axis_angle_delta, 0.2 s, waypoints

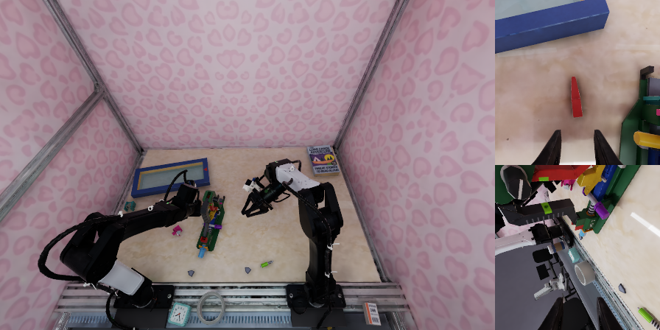R 257 -65 153, -44 76 -47, 10 -49 -87, 32. L 344 175 51, 57 -2 -82, -4 -100 0, 33. Camera -114 -80 884, 64 1 -77, 0 -100 -2

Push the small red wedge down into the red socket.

right position: 0.0 0.0 0.0; rotation: -0.88 -0.34 -0.34 0.4; gripper: 3.3
left position: 0.9 0.0 -1.6; rotation: -0.15 0.21 -0.97 0.9; gripper: 3.2
